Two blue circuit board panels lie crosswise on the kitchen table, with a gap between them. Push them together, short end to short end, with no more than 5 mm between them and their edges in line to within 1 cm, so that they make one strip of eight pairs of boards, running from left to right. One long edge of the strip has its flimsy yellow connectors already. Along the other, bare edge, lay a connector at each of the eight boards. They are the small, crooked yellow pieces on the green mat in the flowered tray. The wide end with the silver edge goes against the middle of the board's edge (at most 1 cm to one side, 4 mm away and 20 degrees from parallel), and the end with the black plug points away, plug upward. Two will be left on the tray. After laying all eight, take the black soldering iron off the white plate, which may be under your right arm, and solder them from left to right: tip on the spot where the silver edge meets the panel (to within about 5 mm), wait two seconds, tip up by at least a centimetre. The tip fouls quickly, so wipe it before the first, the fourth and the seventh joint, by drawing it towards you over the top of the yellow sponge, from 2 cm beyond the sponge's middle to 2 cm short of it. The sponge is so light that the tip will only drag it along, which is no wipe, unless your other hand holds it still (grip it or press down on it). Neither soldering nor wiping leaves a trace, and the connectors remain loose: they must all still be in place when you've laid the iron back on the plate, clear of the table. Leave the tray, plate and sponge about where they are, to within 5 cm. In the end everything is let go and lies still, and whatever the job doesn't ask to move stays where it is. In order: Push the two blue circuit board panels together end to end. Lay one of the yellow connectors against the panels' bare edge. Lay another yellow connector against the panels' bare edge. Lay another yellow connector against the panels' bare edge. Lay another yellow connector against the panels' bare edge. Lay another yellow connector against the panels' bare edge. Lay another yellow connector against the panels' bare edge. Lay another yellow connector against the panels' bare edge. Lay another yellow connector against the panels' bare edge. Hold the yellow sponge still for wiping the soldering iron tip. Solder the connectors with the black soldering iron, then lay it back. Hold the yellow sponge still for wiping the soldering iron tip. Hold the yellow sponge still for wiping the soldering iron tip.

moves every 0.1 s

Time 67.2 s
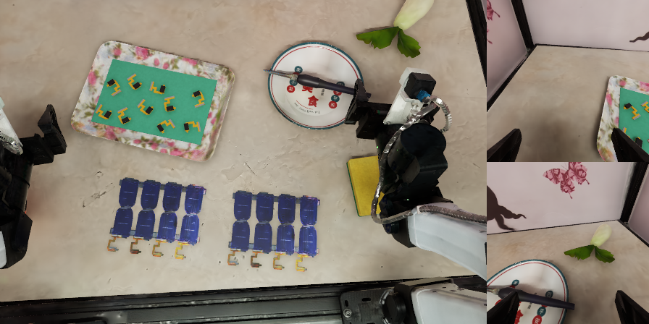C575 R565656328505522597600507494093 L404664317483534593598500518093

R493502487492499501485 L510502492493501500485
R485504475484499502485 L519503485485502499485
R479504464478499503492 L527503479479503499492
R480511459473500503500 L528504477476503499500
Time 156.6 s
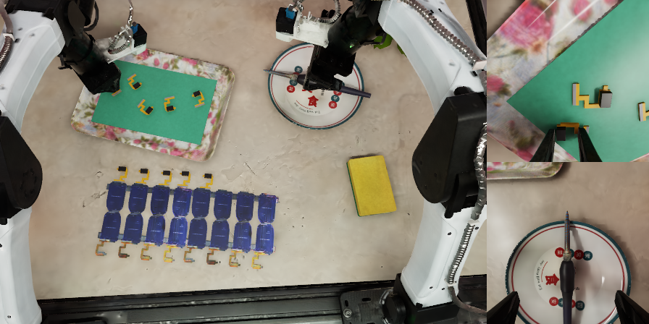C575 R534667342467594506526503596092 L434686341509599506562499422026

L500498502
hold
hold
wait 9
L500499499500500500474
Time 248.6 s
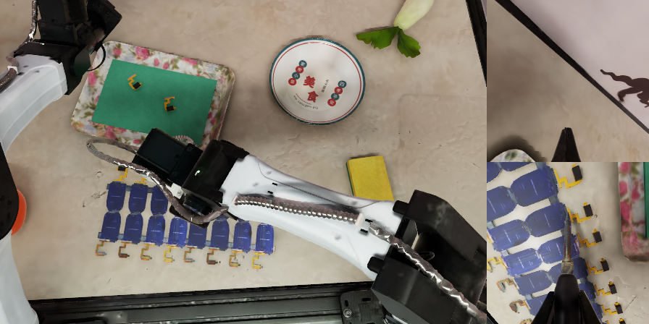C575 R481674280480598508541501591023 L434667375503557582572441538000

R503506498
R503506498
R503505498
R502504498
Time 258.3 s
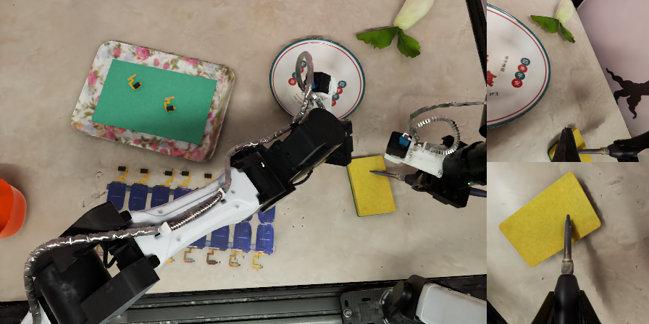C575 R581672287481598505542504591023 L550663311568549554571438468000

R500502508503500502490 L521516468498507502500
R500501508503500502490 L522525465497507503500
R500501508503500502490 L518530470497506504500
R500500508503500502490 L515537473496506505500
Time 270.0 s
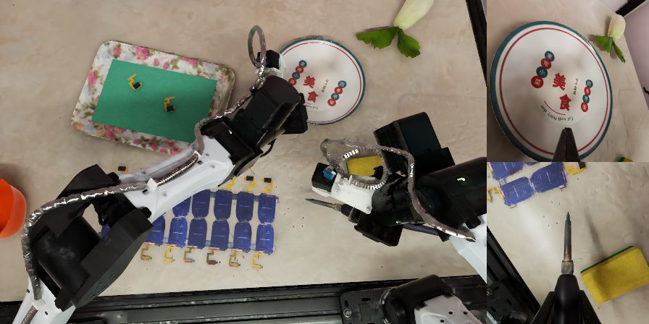C575 R548663272479598504540505592023 L530677329555559560580442484000

R482501509503502500490 L488434528512494489500
R485500509504502500490 L489434527512494489500
R479498513505504501490 L483433533512493490500
R482497513505503501490 L487433528512494490500
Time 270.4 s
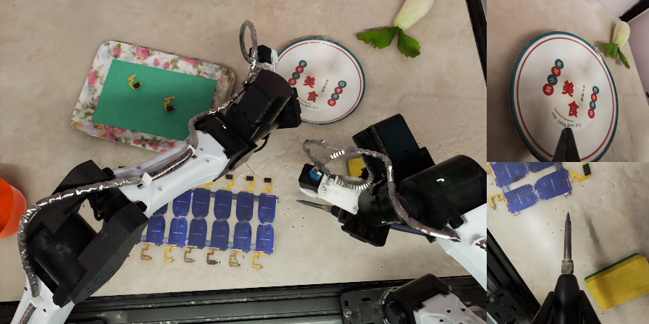C575 R543664271481598503539505592023 L527677332553559561580442487000

R485497512505502501490 L490433526512495490500
R478498513505504502490 L483433532512493490500
R481497512505503501490 L487433528512494490500
R483497511505502502490 L489433526512494490500
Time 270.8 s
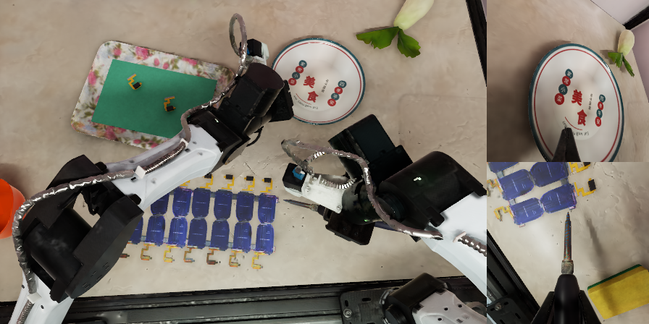C575 R539664272481598503539505592023 L523677335551559563581442489000

R490497512505503502490 L492433523512495490500
R478498512505503502490 L485433529512494490500
R479498512505502502490 L485433528512494490500
R482497511505502502490 L487433527512494490500
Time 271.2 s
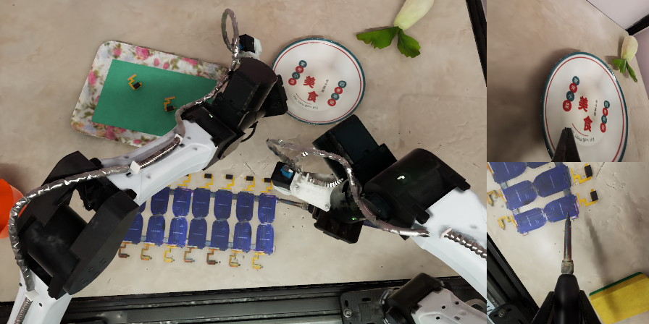C575 R534664272481598503539505592023 L520677339549559564581442492000

R476497513506503502490 L481433531513493490500
R479496512506502502490 L486433526513494491500
R481497511505502502490 L488433525513495491500
R475497512505503503490 L481433530513493491500
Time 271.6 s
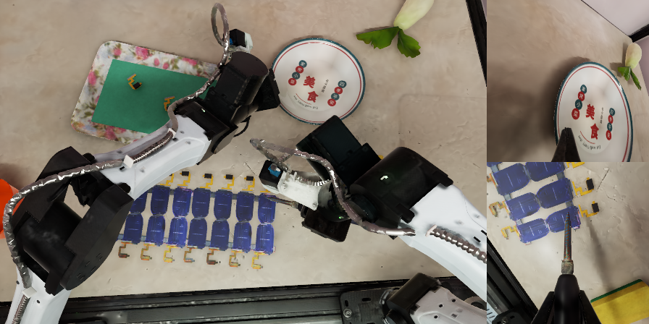C575 R530664273481598503540504592023 L516677341547559566581442494000

R478497511505503502490 L484434528513494491500
R481497511505502503490 L487433525513494491500
R488497511505503503490 L490434523513495491500
R477497511505502502490 L483434527513494491500
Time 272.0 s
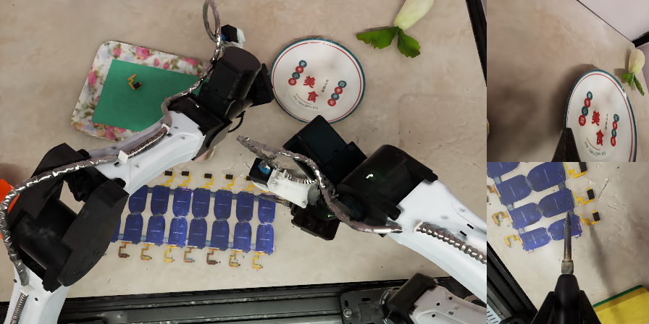C575 R527664274482598504541504591023 L513677344546559567581442496000

R477497511505502502490 L483434527513494491500
R480497510505501503490 L485433526513494491500
R474497511505502503490 L478434530513493491500
R477497510505502503490 L484433525513494492500
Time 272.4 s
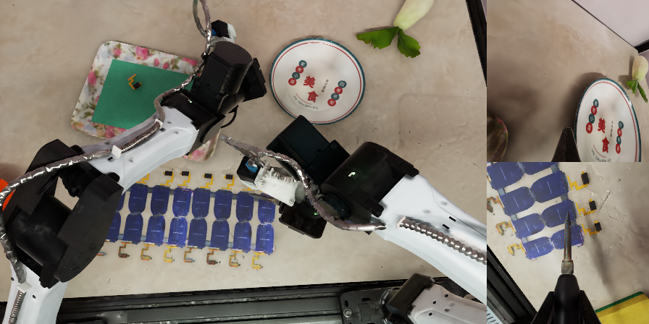C575 R521664274482598504540504591023 L509677347543559568581442499000

R480497510505502503490 L487434523513495492500
R474498511505502503490 L479434529513493492500
R477497510505502503490 L482433526514494492500
R479497509505501503490 L485433525514494492500
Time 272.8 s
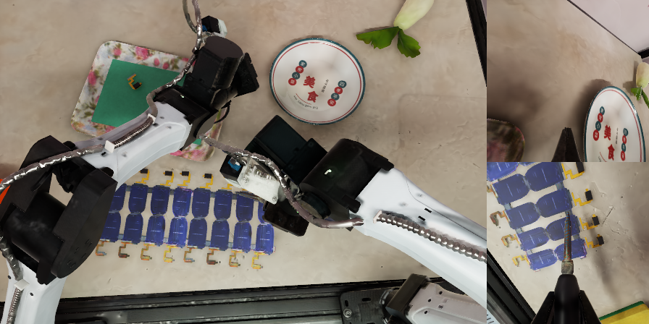C575 R516664275482598504540504592023 L504677349541559570581442501000

R487497508505502503490 L489433522514495492500
R475497509505502503490 L480434526514493492500
R475497509505501503490 L481433526514494492500
R478497509505501503490 L483434525514494492500
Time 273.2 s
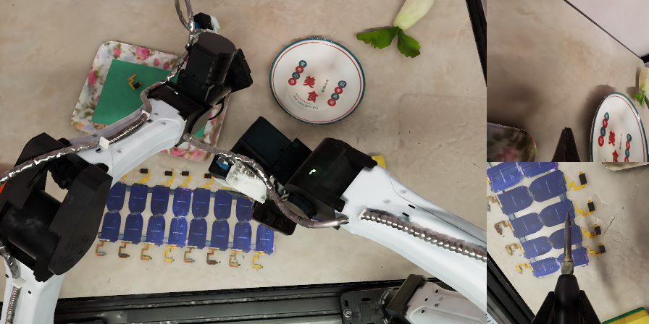C575 R512664276482598505540503592023 L501677352539559571581442504000

R473498510505502503490 L475433529514492492500
R477497509504502503490 L482433525514494492500
R479497508504502503490 L485433523514495493500
R474498508504502503490 L476434527514493493500
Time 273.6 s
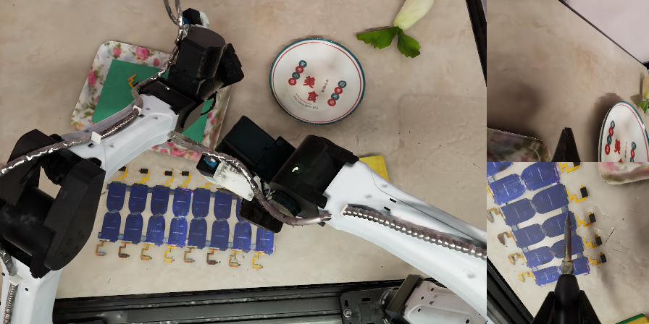C575 R508664277482598505541503591023 L497677354537559572581442506000

R477497507504502503490 L481434525514494493500
R479498507504501503490 L483433523514494493500
R487498506504501503490 L487433521514495493500
R478499507504501503490 L479433525514493493500
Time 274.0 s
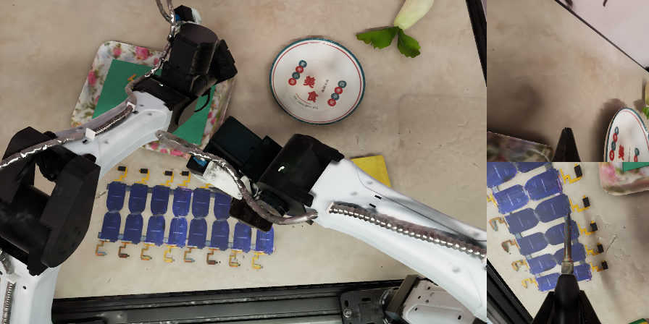C575 R504664277482598505541503591023 L493677356535559573581442508000

R478499507504501503490 L480434524514494493500
R480499506504501503490 L481434523514494493500
R477500507504502503490 L474434526515493494500
R479499507504502503490 L480434523515494494500
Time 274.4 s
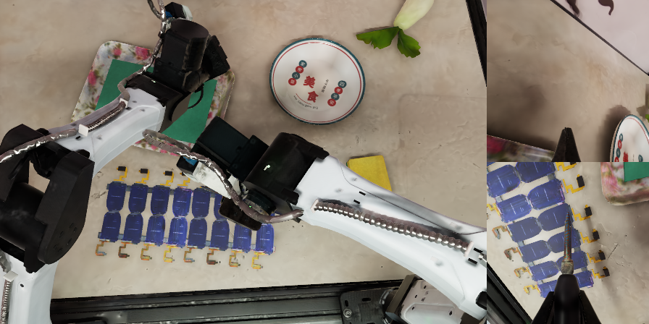C575 R500664278482598505541503591023 L489677358533559574581442511000

R481499507504501503490 L484433521515495494500
R479500506504501503490 L478433524515494494500
R482499506504501503490 L482433522515494494500
R483499506504501503490 L484433521515495494500
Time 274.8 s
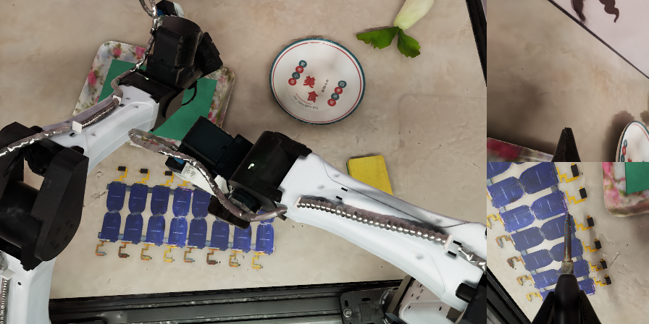C575 R496665278482598506541502591023 L485677360531559574580442513000

R483499505504501503490 L482433522515494494500
R485498505504501503490 L486433520515495494500
R484503505504501503490 L480433522515494494500
R487504505504501503490 L482433521515494494500
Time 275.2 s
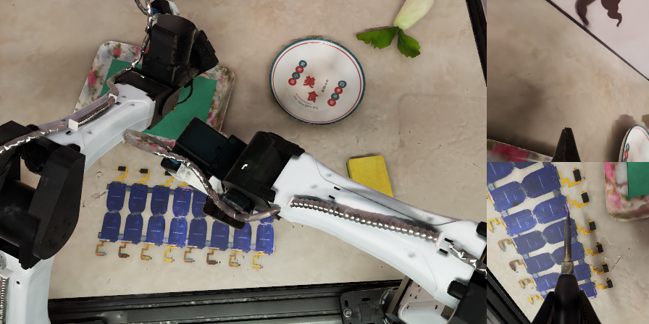C575 R495665278482598505541503591023 L483677361530559575580442514000

R488503505504501503490 L485433520515495494500
R488506505504501503490 L483433521515495494500
R487508504504501503490 L481433521515494494500
R488508504503501503490 L482433521515494494500
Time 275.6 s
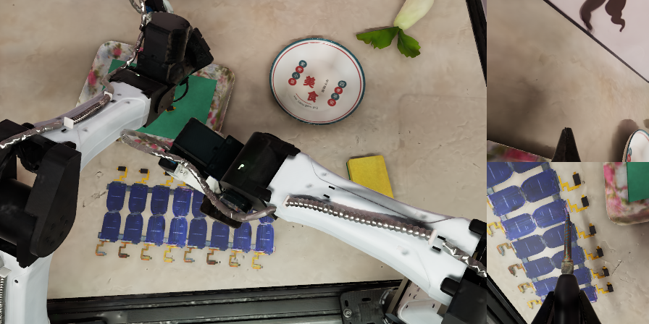C575 R493666279481598506541502591023 L480677362528559576580442516000

R489509503503501503490 L482433521515494495500
R491509503503501502490 L483433520515495495500
R492511503503501502490 L486433519515495495500
R493514502503501501490 L487433519515495495500
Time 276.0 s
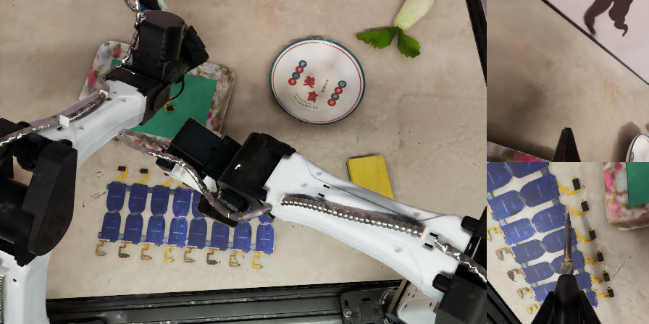C575 R492668279480598507541502591023 L478677363527559576579442517000

R494514501 L489433518515496495500
R494513501503500501490 L490433517515496495500
R494512501503500502490 L490433517515496495500
R494510501503501502490 L490433517515496495500
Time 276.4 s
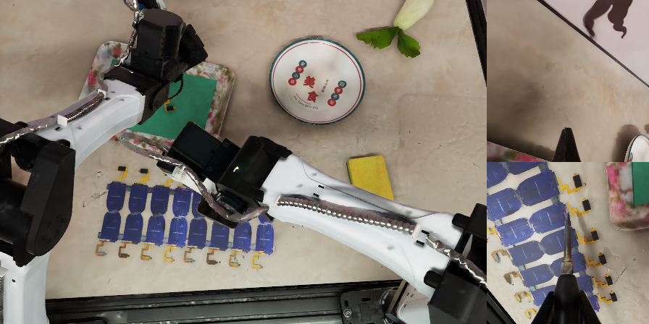C575 R492670279480598507541502591023 L477675363527558577579441516000

R495509501503500502490 L491437516514496495500
R494507501503500502490 L495448513512497496500
R494507501503500502490 L500466509509499497500
R495506501 L503484505505500498500
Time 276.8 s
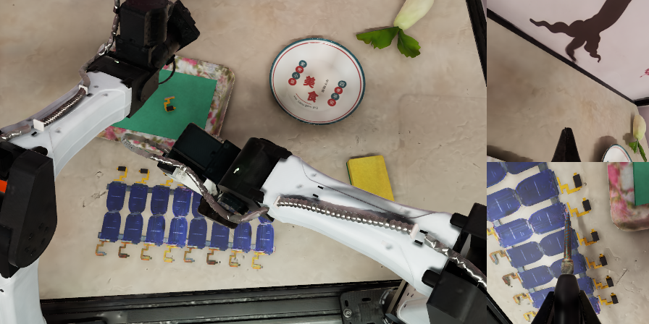C575 R492671279479598507541502591023 L475660367526547584576437512000

R495506501 L502498501
R496504501 L501504499
R496501502 L501504499
R498501502 L501505499
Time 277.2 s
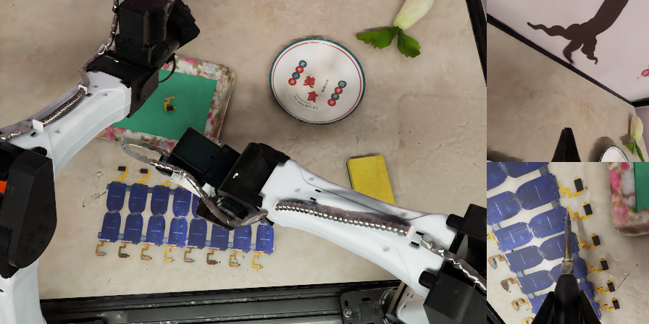C575 R491672279478597509541501591023 L475659368527546585576436511000

L501505499
L501505499
L501504499
L501505499
L501505499
L501504499
L501504499
L501504499
L501504499
L501504499
L501504499
L500504499
L500504499
L500504499
L500504499
L500504499
L500504500
L500504500
R500502499499500499490 L500504500
R501505499499500498490 L500503500
